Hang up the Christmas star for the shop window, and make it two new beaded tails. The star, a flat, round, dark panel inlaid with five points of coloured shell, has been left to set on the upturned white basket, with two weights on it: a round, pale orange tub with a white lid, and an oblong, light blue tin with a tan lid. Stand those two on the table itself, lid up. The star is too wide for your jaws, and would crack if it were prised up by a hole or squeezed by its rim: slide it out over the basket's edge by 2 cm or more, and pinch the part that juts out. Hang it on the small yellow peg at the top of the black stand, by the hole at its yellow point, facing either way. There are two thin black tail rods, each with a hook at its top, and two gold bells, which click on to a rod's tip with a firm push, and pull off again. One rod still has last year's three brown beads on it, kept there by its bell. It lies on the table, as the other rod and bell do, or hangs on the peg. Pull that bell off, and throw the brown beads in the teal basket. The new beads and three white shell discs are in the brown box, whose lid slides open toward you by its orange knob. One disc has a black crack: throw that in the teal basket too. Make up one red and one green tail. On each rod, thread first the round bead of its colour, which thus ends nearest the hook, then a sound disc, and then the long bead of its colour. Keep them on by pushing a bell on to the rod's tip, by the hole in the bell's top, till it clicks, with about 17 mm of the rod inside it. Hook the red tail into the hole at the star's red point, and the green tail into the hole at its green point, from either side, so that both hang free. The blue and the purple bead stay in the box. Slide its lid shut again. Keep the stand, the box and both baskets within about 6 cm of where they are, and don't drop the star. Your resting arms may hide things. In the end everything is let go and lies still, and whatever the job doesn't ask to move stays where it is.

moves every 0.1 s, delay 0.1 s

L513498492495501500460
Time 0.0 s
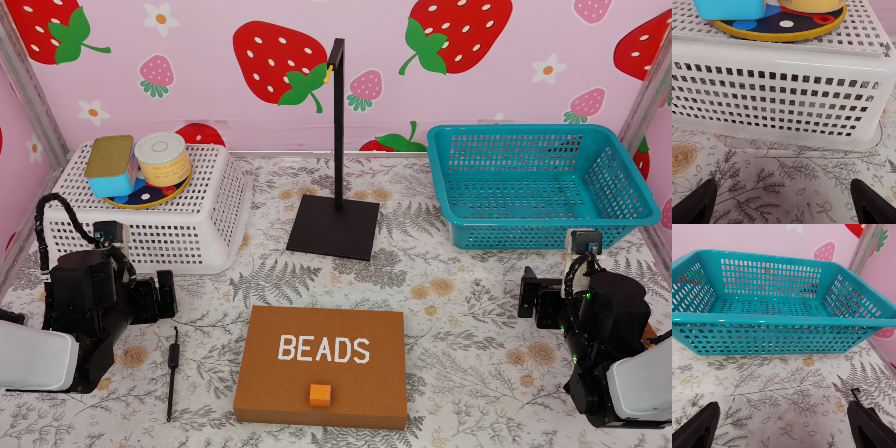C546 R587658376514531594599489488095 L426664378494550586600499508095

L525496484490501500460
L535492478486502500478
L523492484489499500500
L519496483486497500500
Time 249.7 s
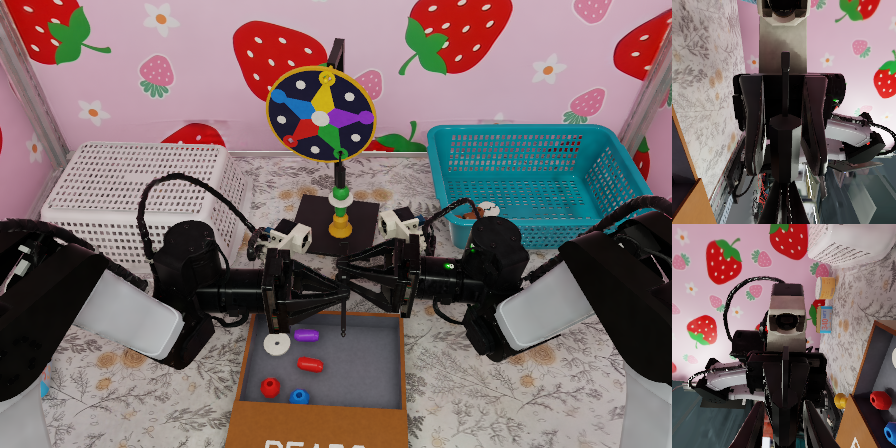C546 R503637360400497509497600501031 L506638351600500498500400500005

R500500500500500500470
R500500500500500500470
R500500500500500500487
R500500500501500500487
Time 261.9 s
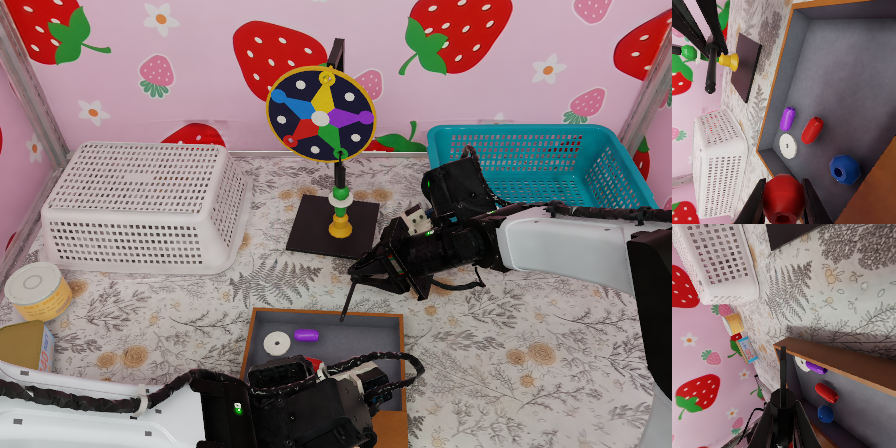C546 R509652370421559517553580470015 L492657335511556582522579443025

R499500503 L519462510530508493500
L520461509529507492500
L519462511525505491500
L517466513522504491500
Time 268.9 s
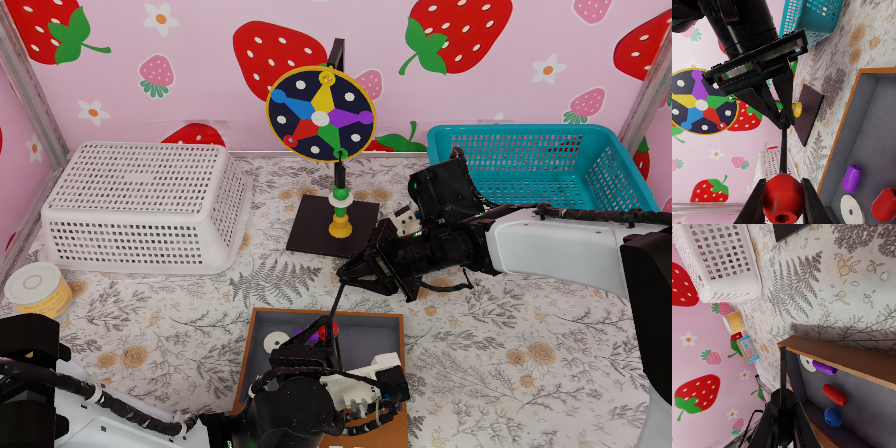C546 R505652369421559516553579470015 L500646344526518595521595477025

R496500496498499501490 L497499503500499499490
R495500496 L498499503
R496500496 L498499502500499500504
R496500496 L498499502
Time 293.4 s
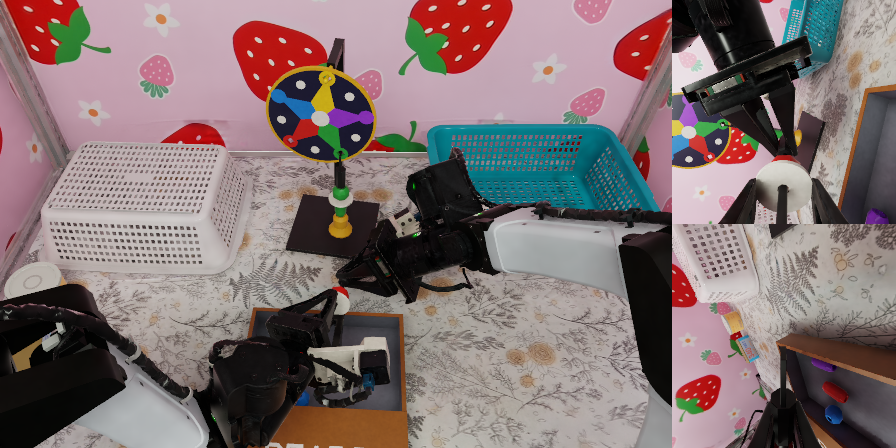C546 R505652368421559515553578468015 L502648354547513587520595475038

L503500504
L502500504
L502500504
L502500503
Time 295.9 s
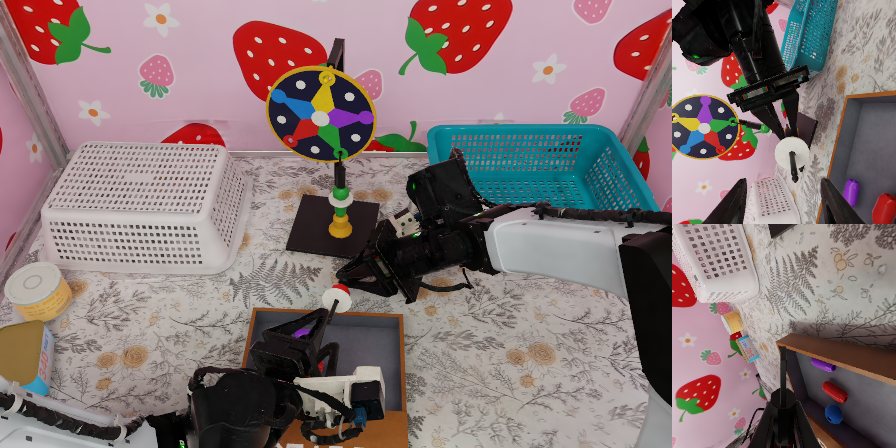C546 R505652368421560515553578468014 L500642341548518586521593469053

R539498498 L492523502481499515500
R545498492501499500490 L491524501480500515500
R543500486500497500490 L490523499479501515500
R537503483498495500490 L491519499481501513500
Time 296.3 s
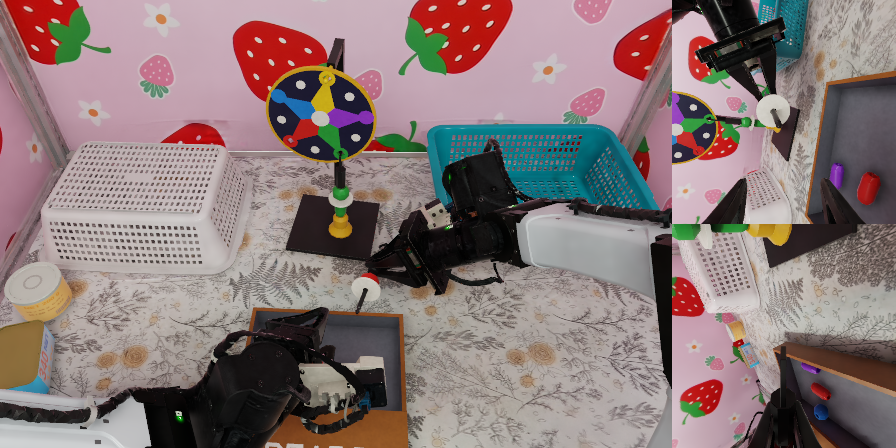C546 R517650371422559521552580469015 L499645342545536582511589455053

R538504482498495500490 L491516499480501512500
R539504481497495501490 L490517498480501512500
R536503480497495501490 L490515497481501511500
R537502479497495501490 L490516496480501511500
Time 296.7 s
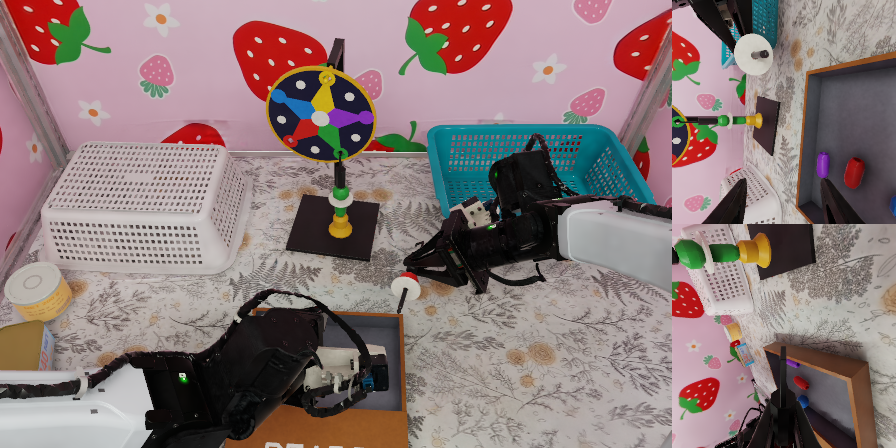C546 R530649371423560523553580470015 L499647344541552575502581442053

R537502478497494502490 L490519496479501513500
R534501479497495502490 L490519496480500513500
R520499482497495503490 L489519495478501514500
R504497484497494503490 L487520494476501515500
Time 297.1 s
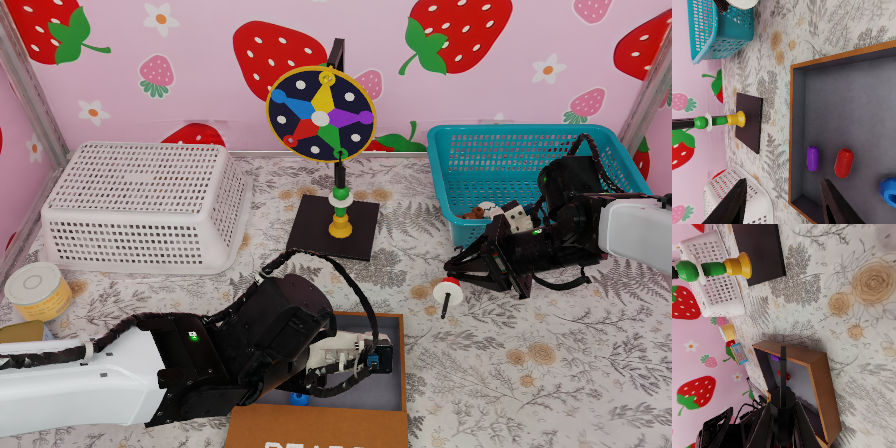C546 R544650370424561523554579470015 L499648345537566565496571430053

R495495487498494504490 L486519496474501516500
R494494489498496504490 L486519494472501517500
R494496490497497504490 L485520491471502517500
R494496491497497504490 L483520488471503518500
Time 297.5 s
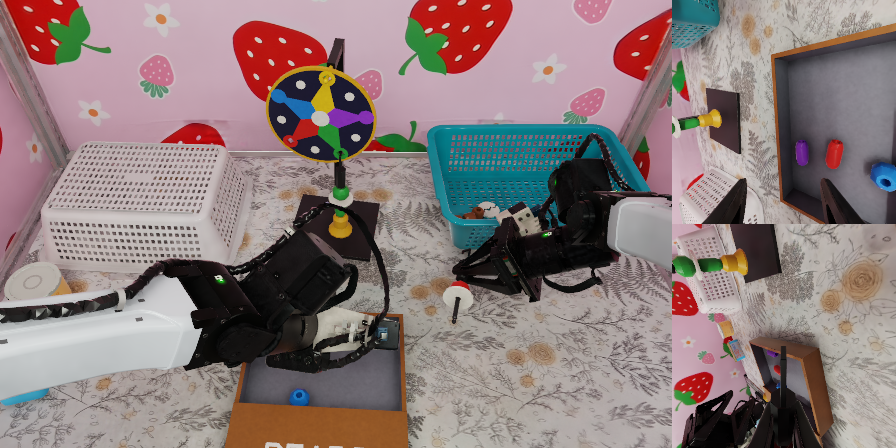C546 R545650368424561521554579471015 L499650348528581551489555417053

R495496492497498503490 L481520486471503518500
R496497495498498502490 L480519485470503518500
R498498497 L480517485470503518500
R499498499 L479515484469503518500
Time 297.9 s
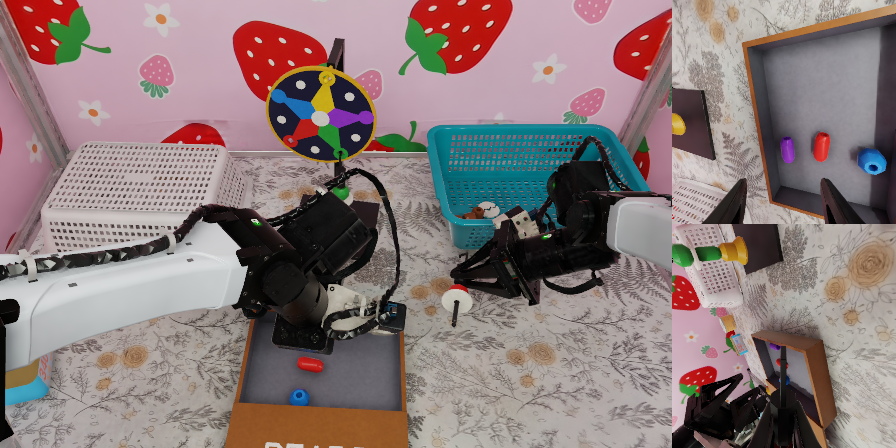C546 R544650366421559518553579470015 L498654350518593531483534407053

L479517482472503517500
L478520480474503516500
L479517478479503513500
L481515479484502510500
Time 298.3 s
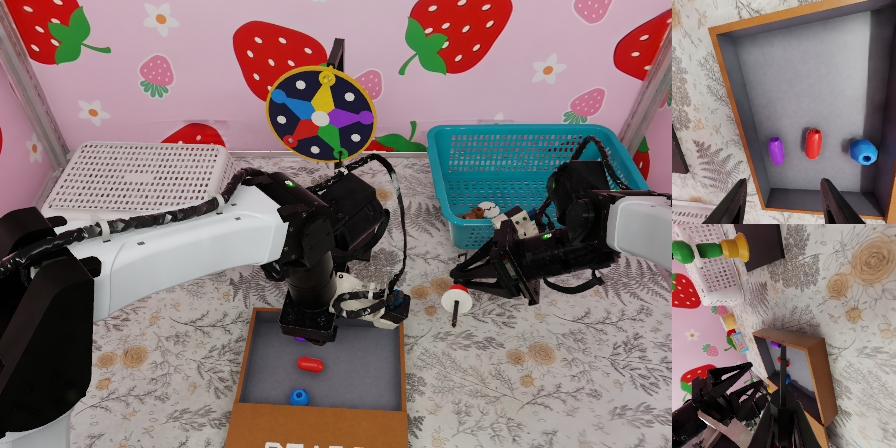C546 R544649366421559518553580470015 L498658352508599512479514403053

L483512481488502507500
L485511484491501506500
L485514485491501506500
L485517486491501506500
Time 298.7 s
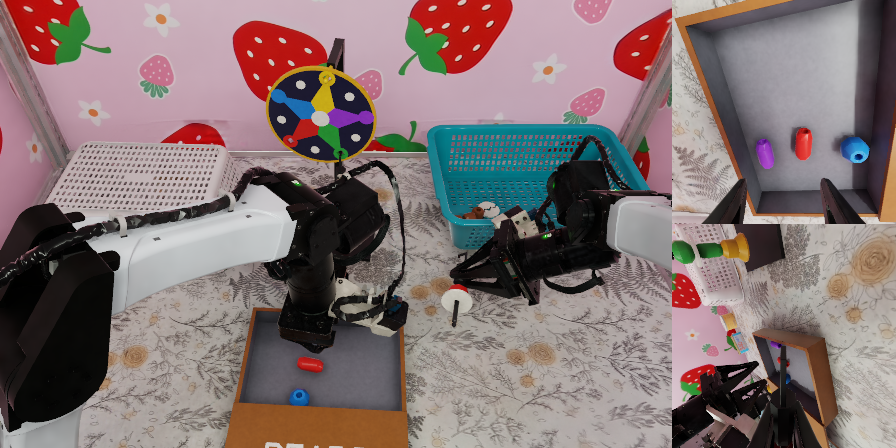C546 R544649366421559518553580470015 L497660350506600508478509403053

L485519485491501506500
L484520485491501507500
L484516485492501506500
L485513485492501506500
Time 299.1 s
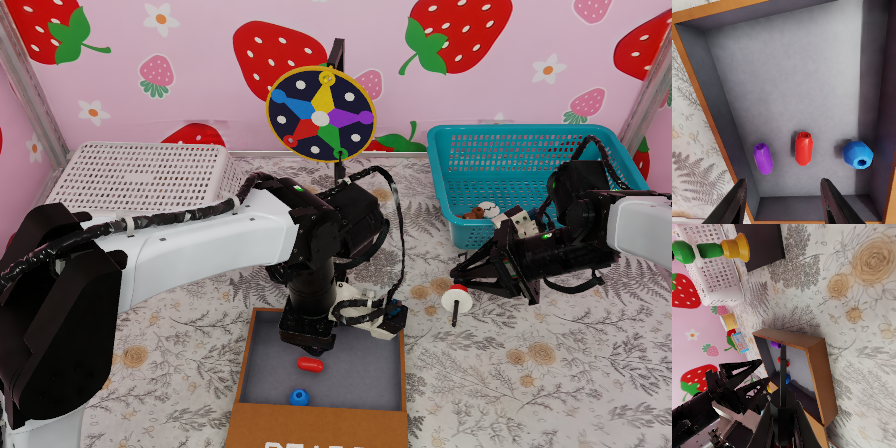C546 R544649366421559518553580470015 L497662350505600507477508403053

L485511485492501506500
L485509486492500506500
L485509485492500506500
L485509485492500506500
L485509486492500506500
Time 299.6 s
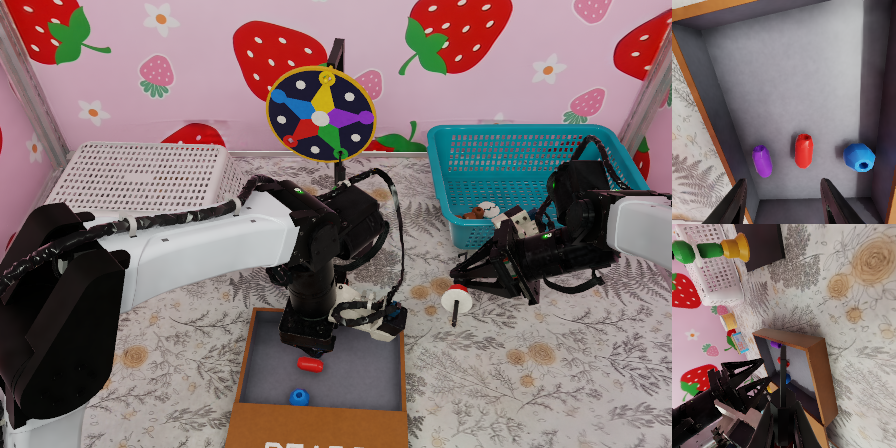C546 R544649366421559518553580470015 L497663350505600506477507403053

L487507488493501505500
L492503492496501504500
L496501495
L499500498
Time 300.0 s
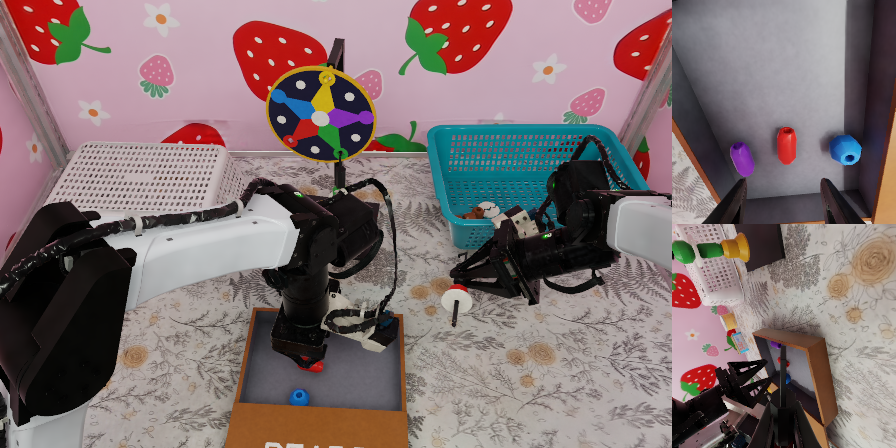C546 R544649366421559518553580470015 L493665347500600500477500403053

hold
hold
hold
L501506500501500500485
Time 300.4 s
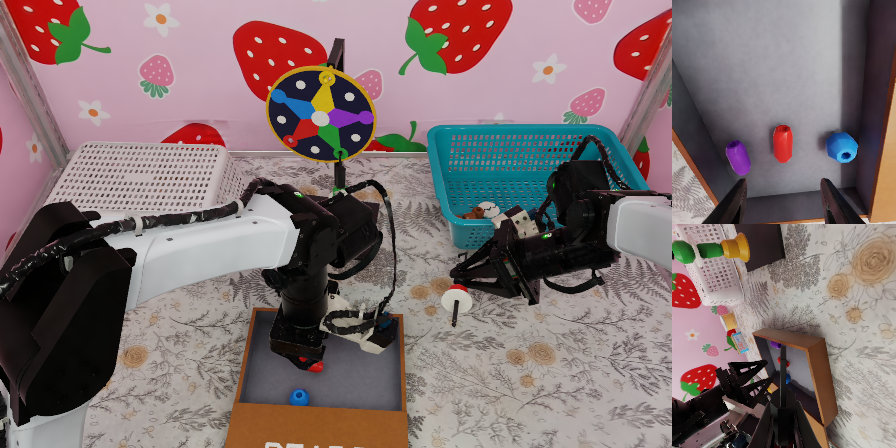C546 R544649366421559518553580470015 L493665347500600500477500403053

L501512501501499499485
L501518501501499499491
L503520503
L506513505
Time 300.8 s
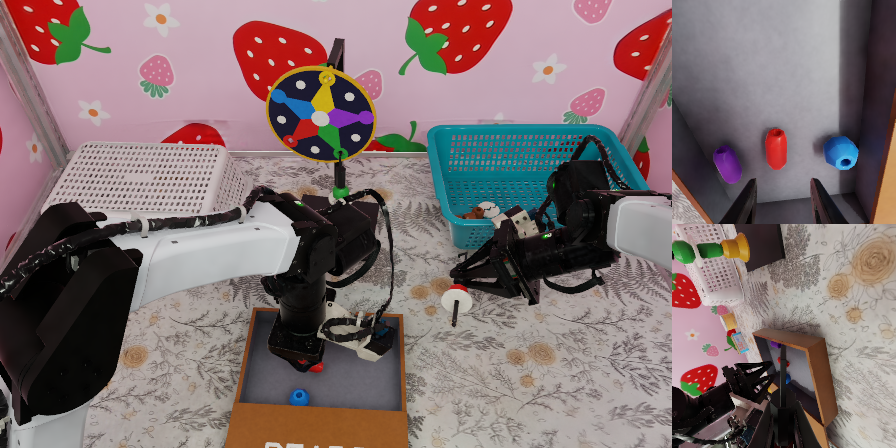C546 R544649366421559518553580470015 L492669346498600498477498403038

L506511506502499498500
L506509505502499498500
L505510504502499498500
L504510503
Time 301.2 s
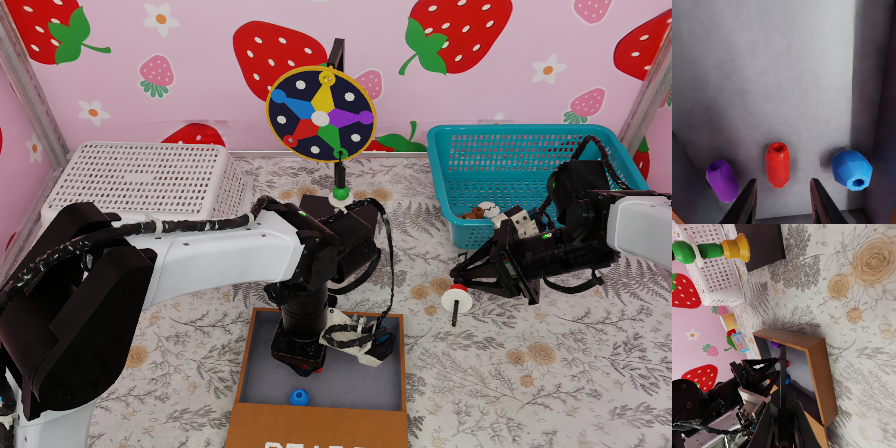C546 R544649366421559518553580470015 L492673346498600498477498403038

L504510503
L504508504502499498500
L504508504502499498500
L504508504
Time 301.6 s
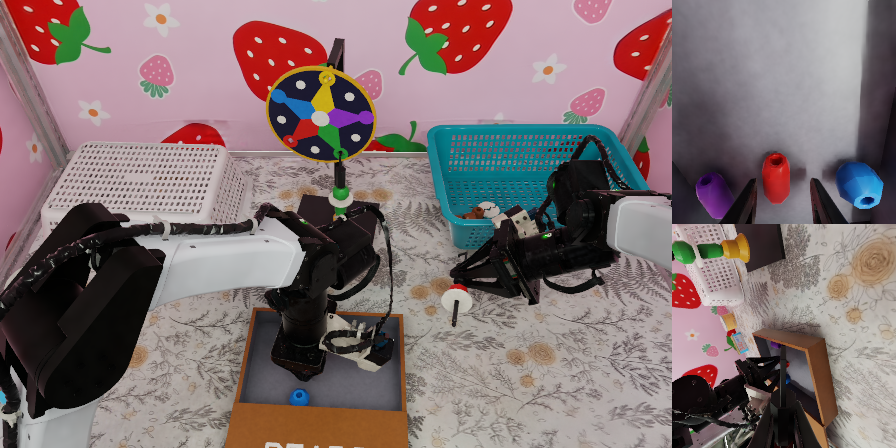C546 R544649366421559518553580470015 L492676346499600498477498403038

L504506503
L504504503
L504502503
L504501503
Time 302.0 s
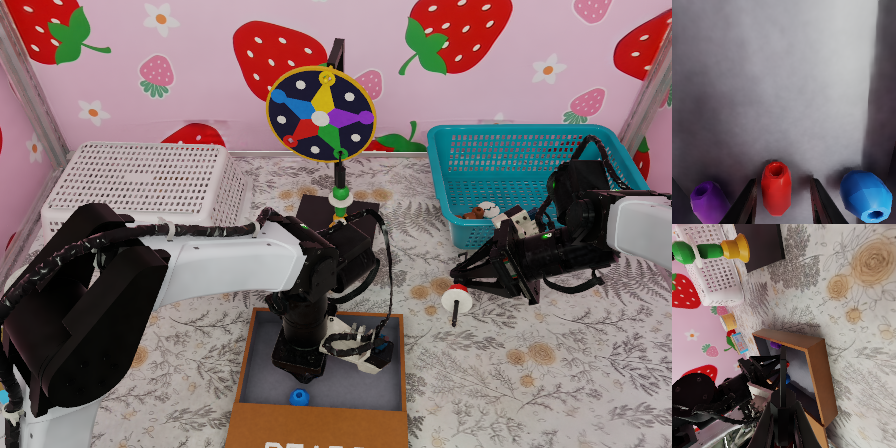C546 R544649366421559518553580470015 L492677346499600499477499403038

L503501503
L503501503
L502501502
L502501501
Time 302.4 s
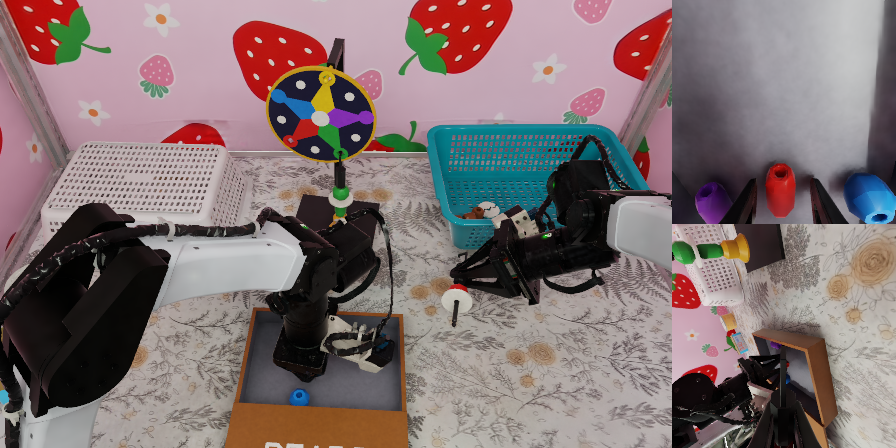C546 R544649366421559518553580470015 L493677347500600500477500403038

hold
hold
hold
hold
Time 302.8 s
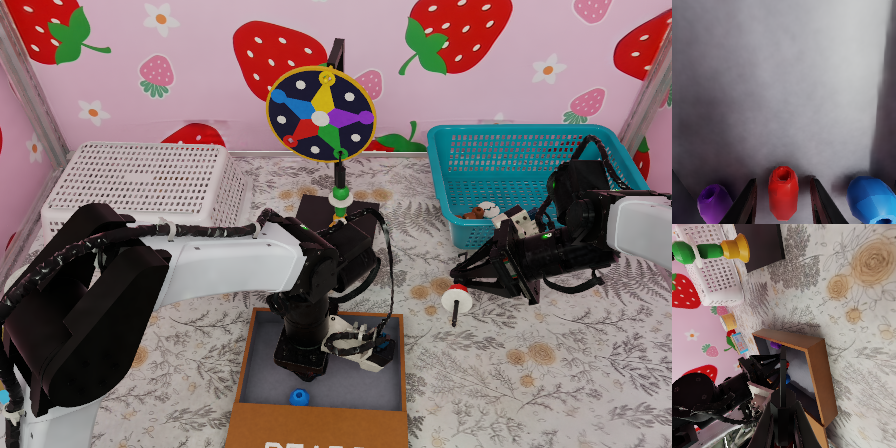C546 R544649366421559518553580470015 L493677347500600500477500403038

L500500500500499500472
L500500500500500500472
L500500500500500500485
L500500500500500500494
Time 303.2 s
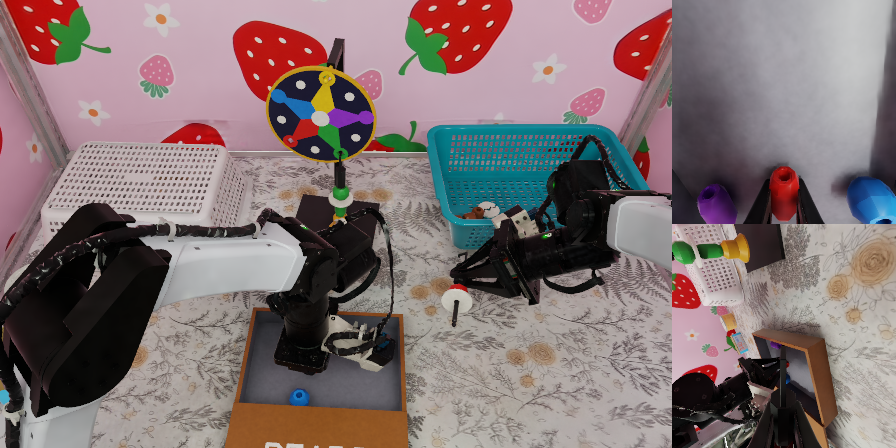C546 R544649366421559518553580470015 L493677347500600500478500402017

L500500500500500500494
L500500500500500500494
L500485500500500500504
L500470500
L500466500
L502456501500498498500
L501451499498496497500
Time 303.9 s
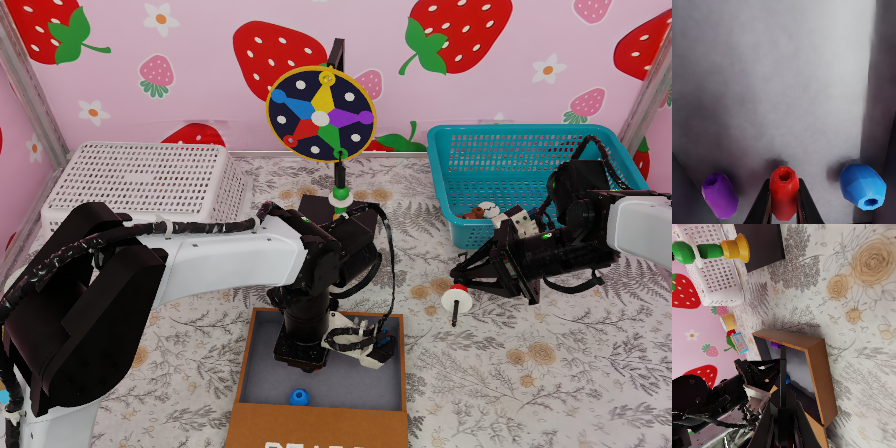C546 R544649366421559518553580470015 L493674347499600498478498402017

L502453497495491495500
L502458495492487494500
L500467492488482493500
L499473491486480493500
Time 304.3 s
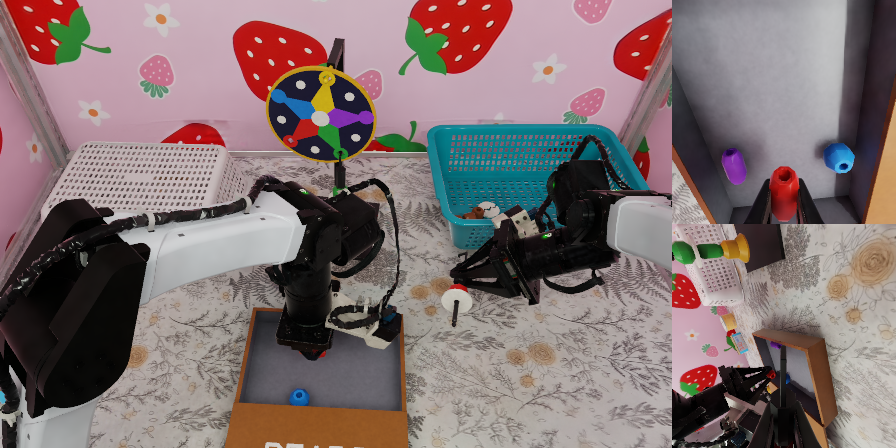C546 R544649366421559518553580470015 L494666346502600493485494401017

L501476491485479492500
L503478490484479491500
L504479490483479491500
L505480490483478491500
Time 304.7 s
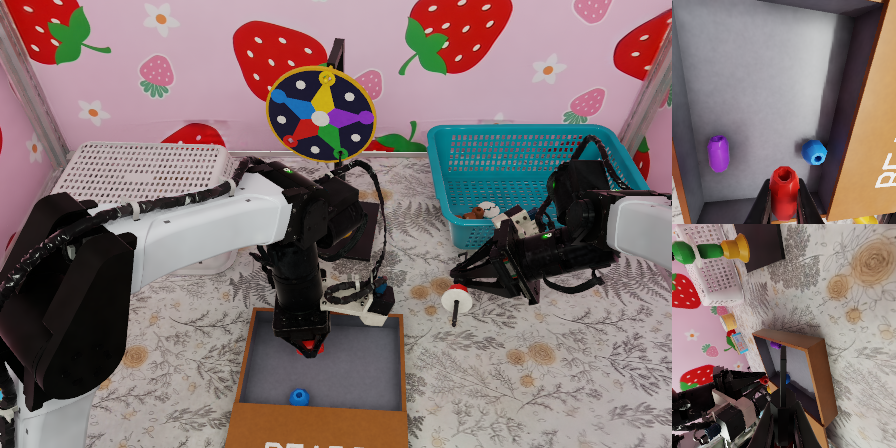C546 R544649366421559518553580470015 L494662345510598480505480402017

L506480491483478491500
L507481491483478491500
L507481492483478491500
L507481492483478491500
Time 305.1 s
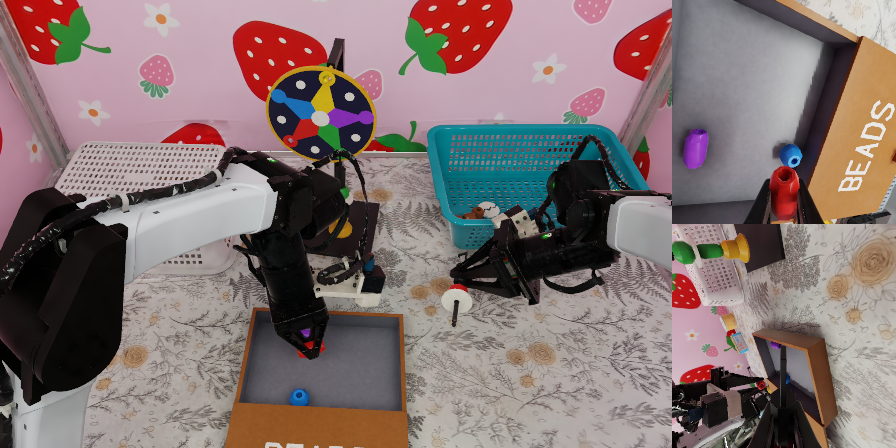C546 R544649366421559518553580470015 L495659343522593469523465409017

L507482491482479491500
L506482489482479491500
R485501502 L505483488482480491500
R470502504 L505482490484481491500
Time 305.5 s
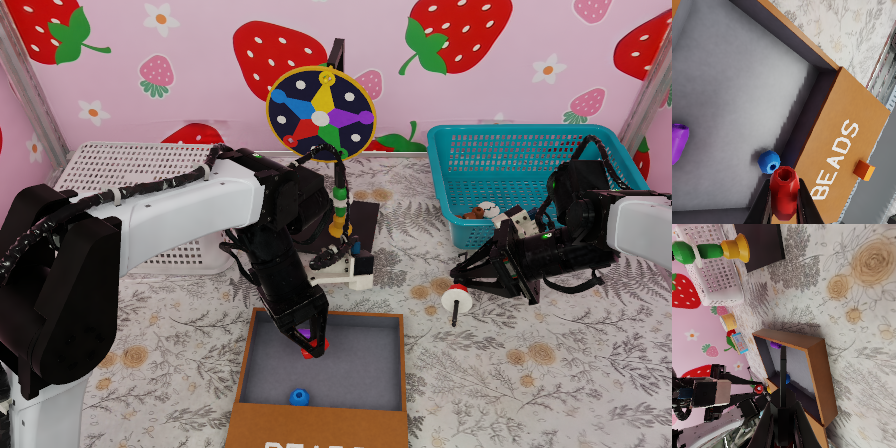C546 R544649366421559518553580470015 L496657341535585461538449423017

R466502504 L506480494488484491500
R464504506 L507477496490484490500
R465507508499504500490 L507475496490483490500
R471509508499504500490 L506476496492485490500
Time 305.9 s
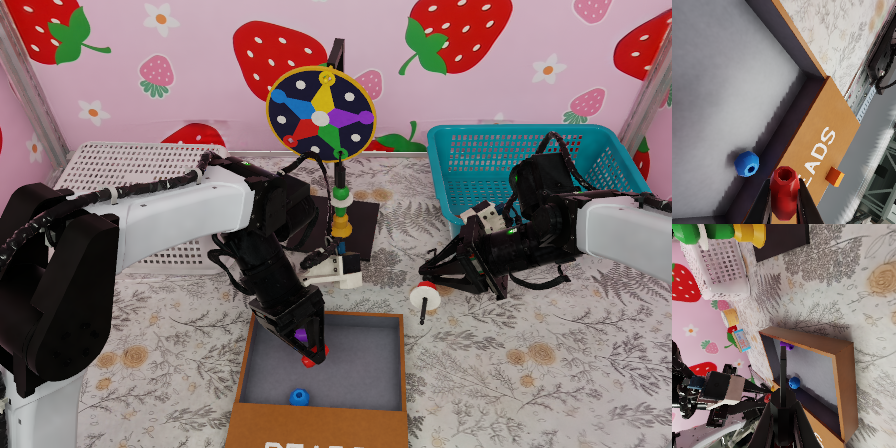C546 R532648367420558516554580473015 L496657339545578456548437439017

R467511508498504500490 L507476497492485490500
R467514509497504500490 L507477497491484490500
R471517509496504499490 L507478498492486491500
R468517510497504499490 L506477499491485490500
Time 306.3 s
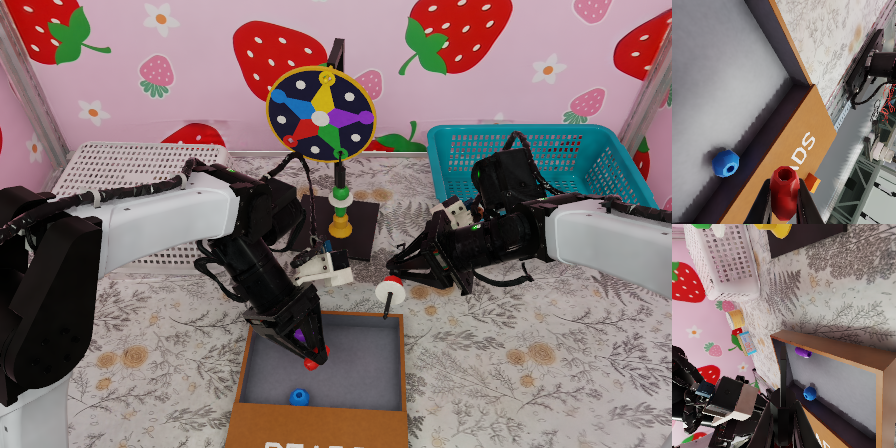C546 R520648368420558516553581474015 L497655337554571455554430453017

R469513513498504499490 L507477500492485490500
R469508515500504500490 L506478499492486490500
R478506515501504500490 L505479501495490491500
R490507513501504500490 L506477501494488490500
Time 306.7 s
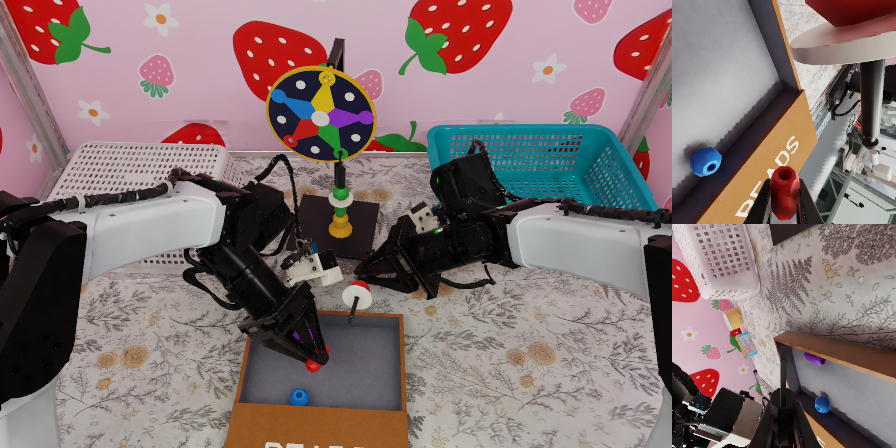C546 R510650368420558515553580472014 L497653336563565457556424468017

R498508511500504499490 L506477499492484490500
R500508510 L506476498489481489500
R500508509 L507474500489480488500
R500508508 L509475507491482488500
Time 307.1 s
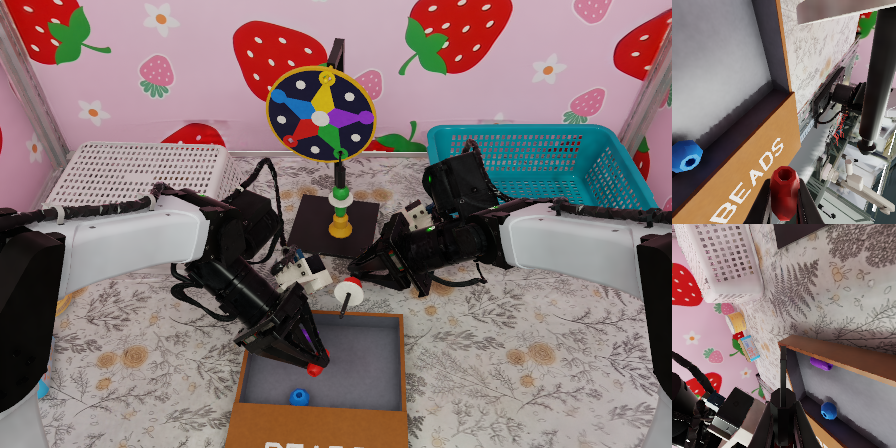C546 R509650369421558517552580471015 L498652334571558460557419485017

R500509507 L509477510492485489500
R500508505 L510479515495489490500
R500504504 L509481515498493491500
R500500503 L507483513500496492500
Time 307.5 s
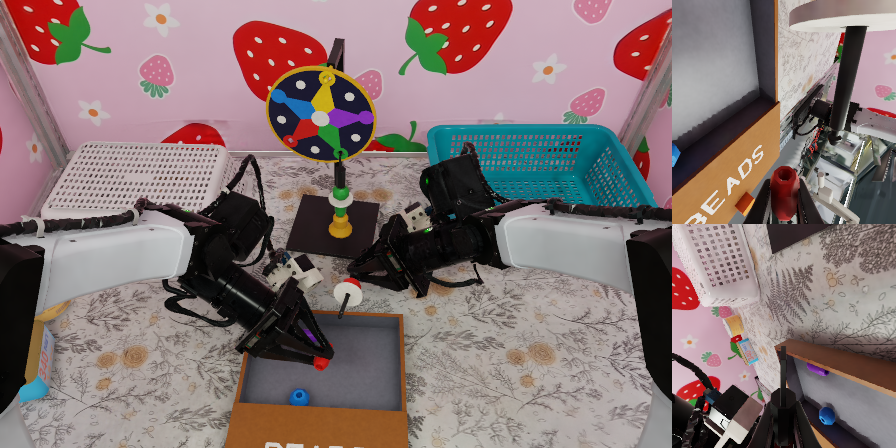C546 R509652371421559517553579470015 L500650336579551467555416501017

R500499502 L505485512501498494500
L504487512501499494500
L505488514502500495500
L505488515502500495500
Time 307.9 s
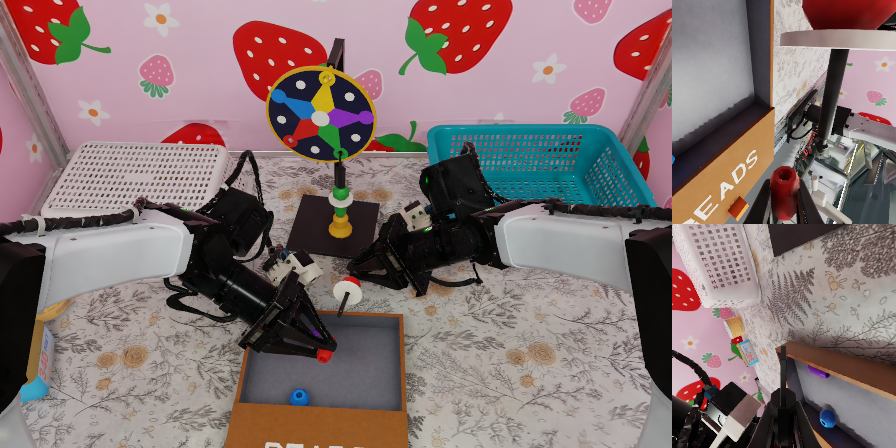C546 R508652371421559518553580470015 L500649338581550468553416504017

L505487512503500495500
L503487509503500495500
L503487506503500495500
L503487506503500495500
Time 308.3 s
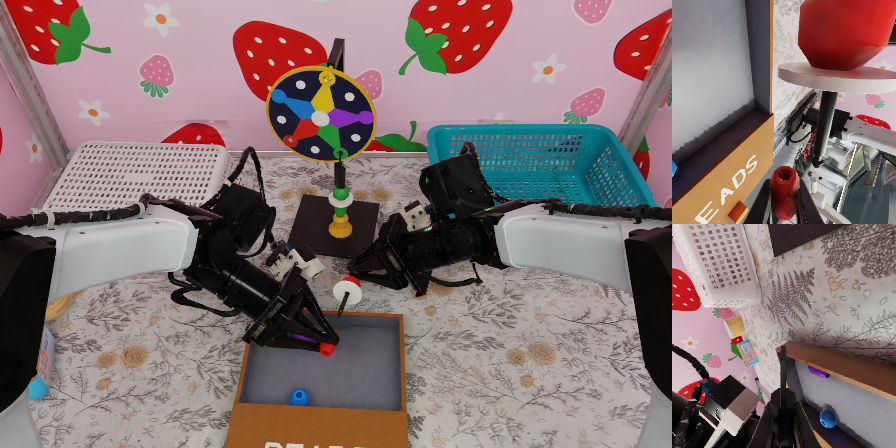C546 R508652371421559518553580470014 L501650340581549468553415504017

L503487506502500495500
L502487506502501495500
L502487505502501495500
L502490504502501496500
L501496500
hold
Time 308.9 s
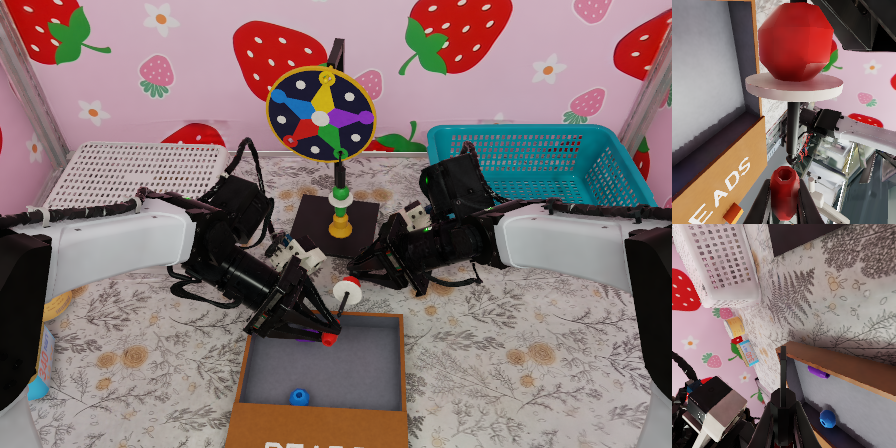C546 R508652371421559518553580470015 L502647342583547469550413503017

hold
hold
hold
hold
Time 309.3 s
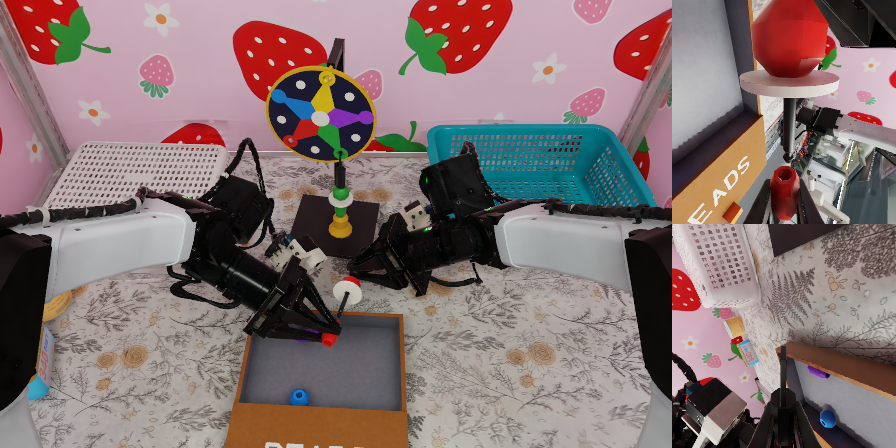C546 R508652371421559518553580470014 L502646341583546469549413502017

R499500499 L499501501
R498500499498501500490 L498501502
R498500498497501501490 L497501503500498500500
R497500497497502501490 L496501504
R497501497497501500490 L497501503
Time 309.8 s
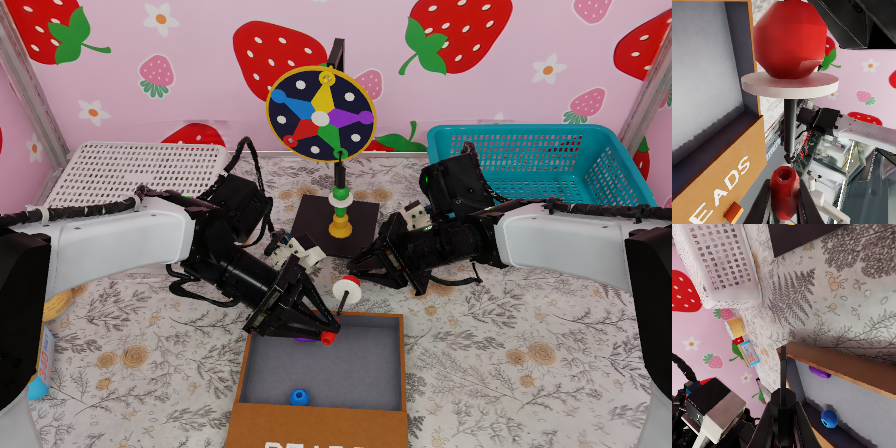C546 R508651371421559518552579469015 L501646342583546469549413502017

R497501497 L498501501
R498501497
R498501498
R499501498
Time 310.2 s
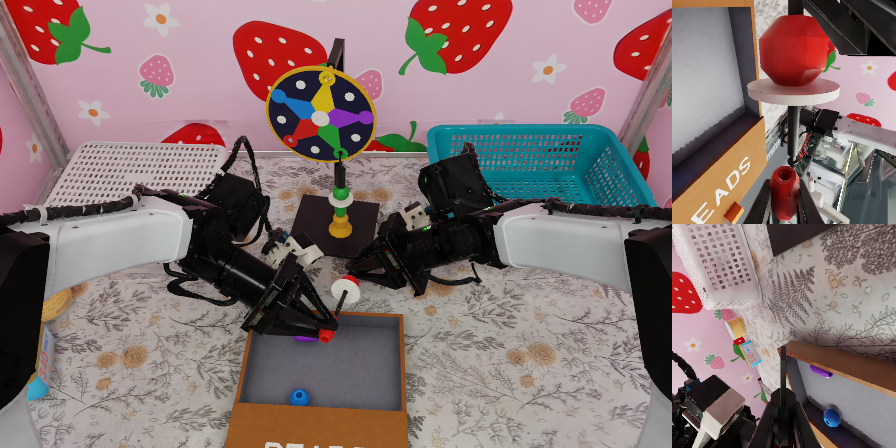C546 R508651371421559518552579467015 L501646343583546470549413503017

R499501498
R500501499
R500502499
hold
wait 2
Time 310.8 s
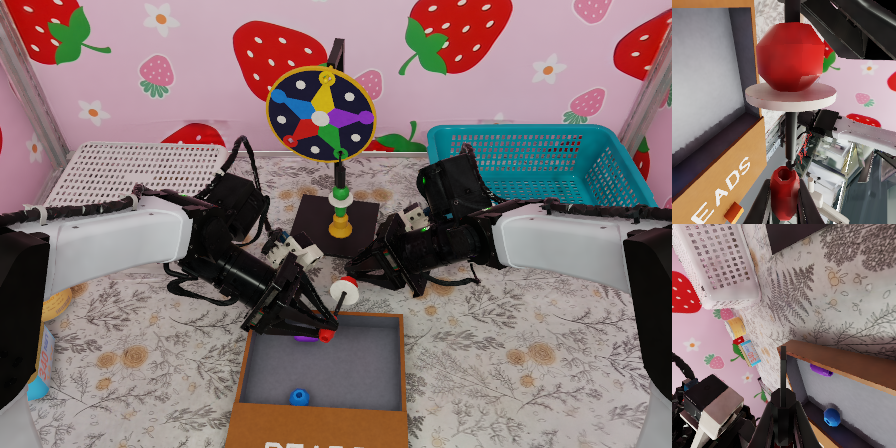C546 R508652371421559517552579467015 L501646343584546470549413503017

hold
hold
R499500499 L500501499
R498500498 L500500500
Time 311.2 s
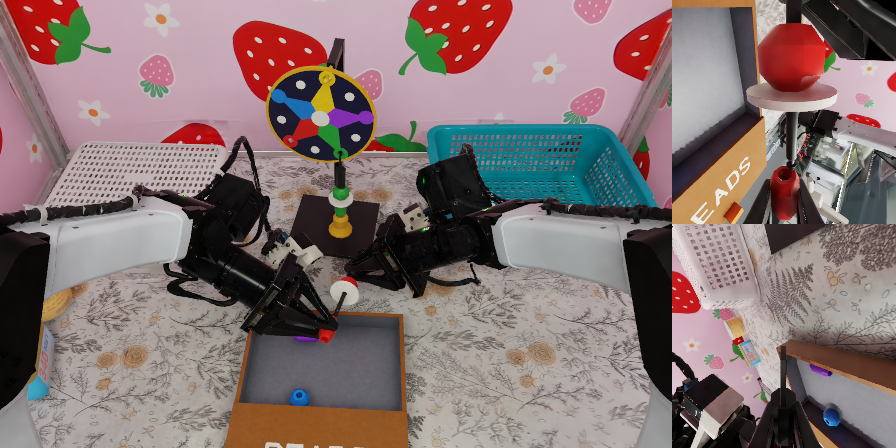C546 R508652371421559517552579467015 L501646343584546470549413503017

R497500497500499500490
R497500497
R497500497 L500500501
R497500497500499500490 L499500502
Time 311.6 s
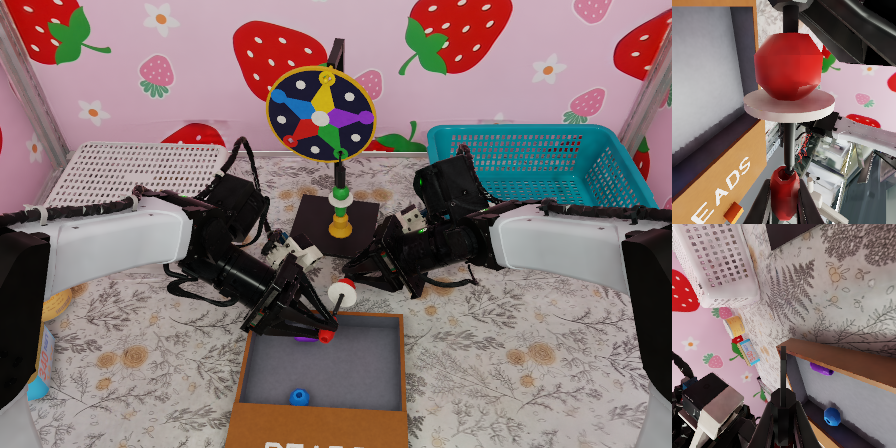C546 R507652370421560517552578467015 L501646343584546470549413503017

R496500497 L499500502
R496499497499499501490 L499500503501499500500
R496499497 L499500504
R496499497498500501490 L499500503
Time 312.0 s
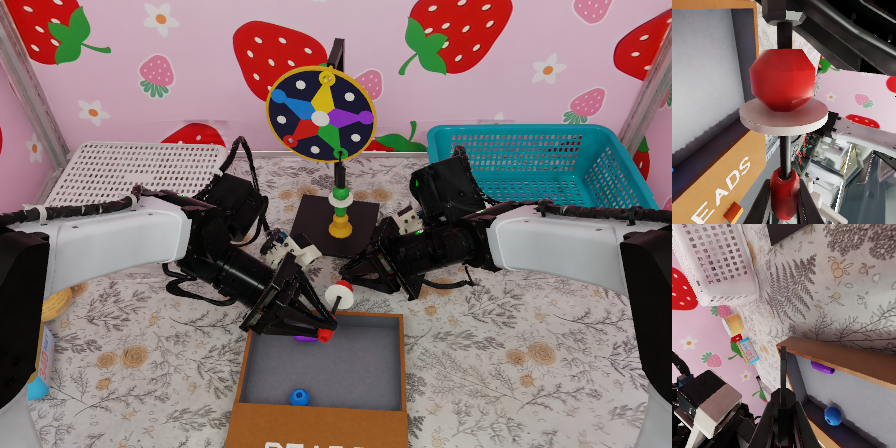C546 R506652369421560516553578467015 L500646343584546470549413504017

R497499497 L499500502
R498499498
hold
hold
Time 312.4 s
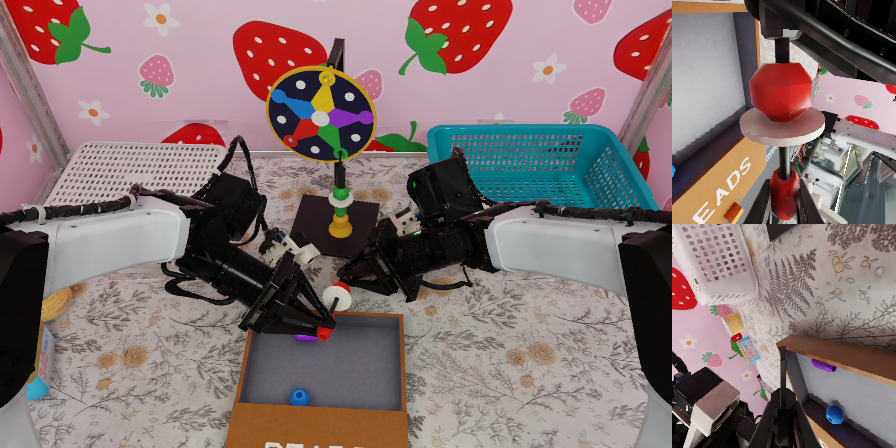C546 R505652369421560515553578466014 L500646343584546471549413504017

L502501507500501500500
L503502513
L504502513
L504502514500503500500
L504502512500503500500
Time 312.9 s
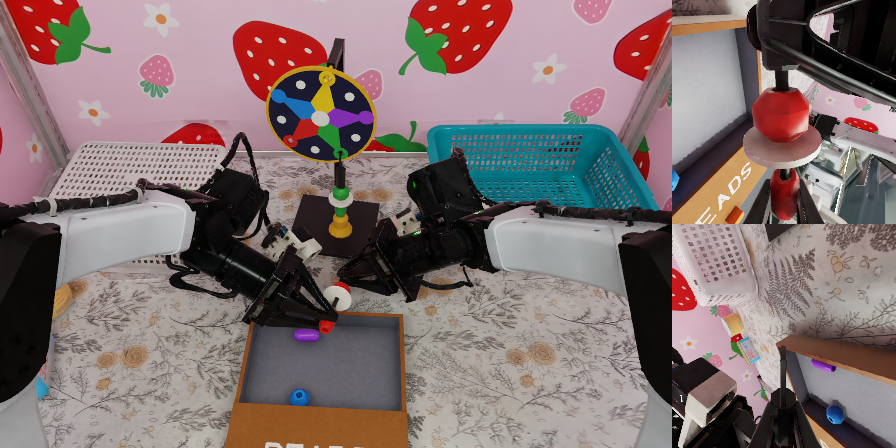C546 R505652369421560515553578465014 L501647346584546471549413504017

L504502513500503500500
L503501508
L503501508501503499500
L503501509
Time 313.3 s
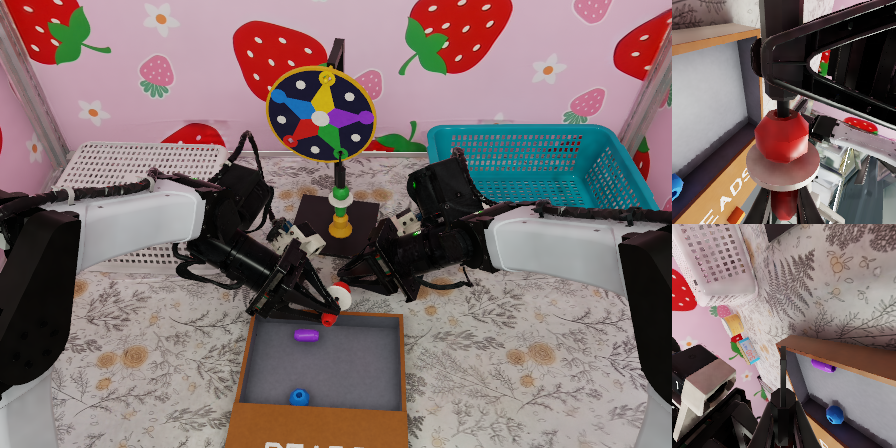C546 R505652369422560515553578465014 L502647349583546468549413504017

L504502511
L504502511501502499500
L503501509
L502501506
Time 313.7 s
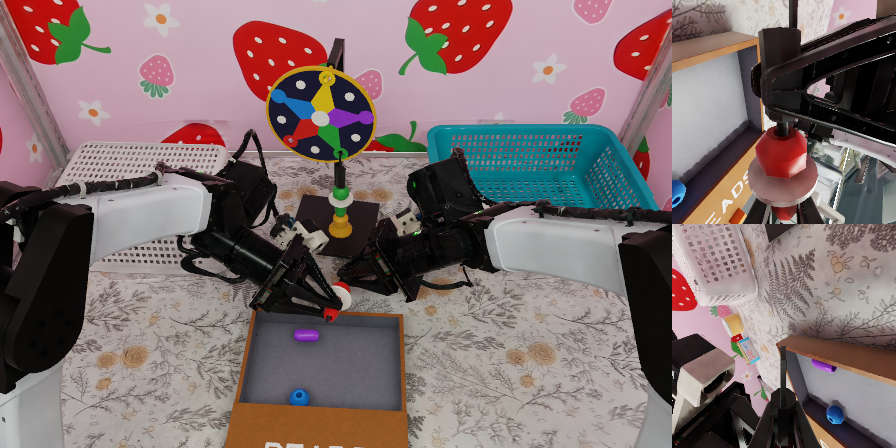C546 R505652369421560515553578465014 L502648352583545467549413504017

L502500504
L501500503
L501500503
L502501503
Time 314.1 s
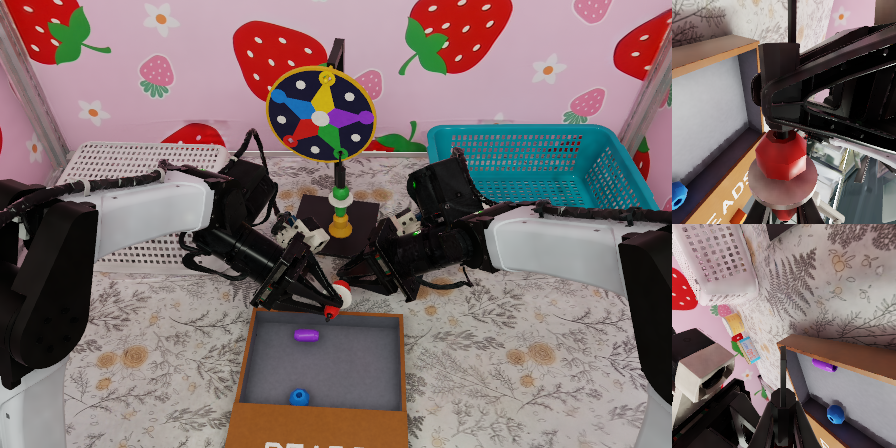C546 R505652369421560515552578466015 L502648352583545467549413504017

L502501502
L501500501
hold
hold
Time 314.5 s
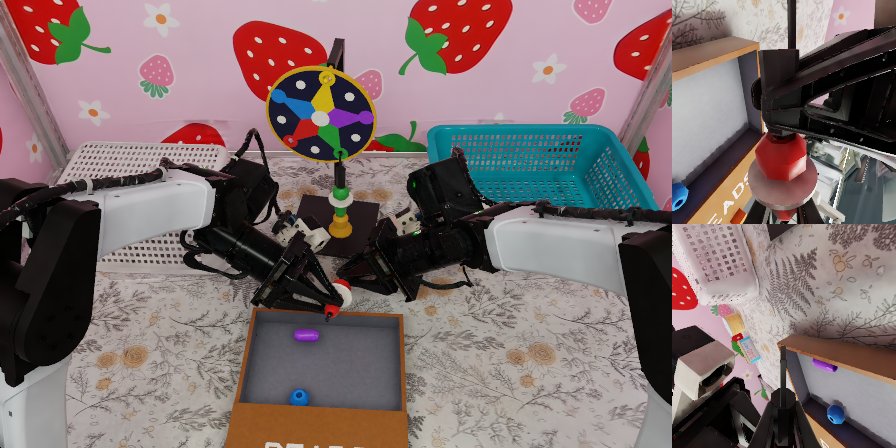C546 R505652369421560515552578466014 L502648353583545467549413503017

hold
hold
L501500501500501500527
L501500501500501500527
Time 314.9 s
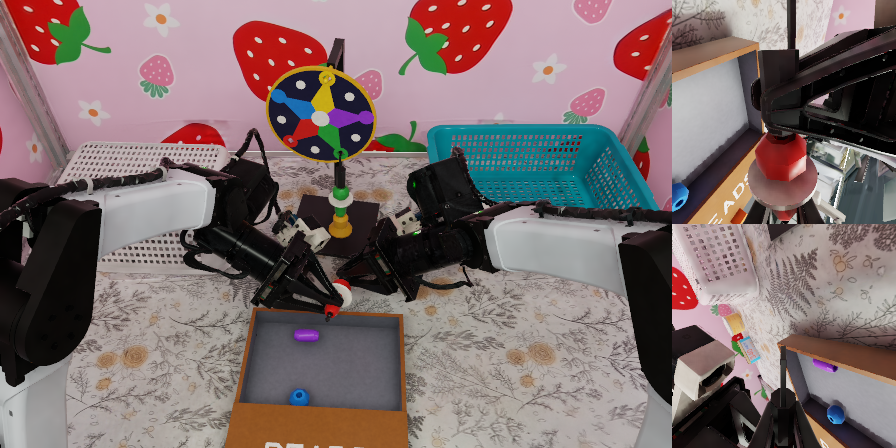C546 R505652369421559515552578466014 L503648353583545467549413503022

L501500500500500500517
R502501501 L499500497
R503501501 L499500496
R503502501 L499500496
R502502501 L490495500
R502502501 L480489504
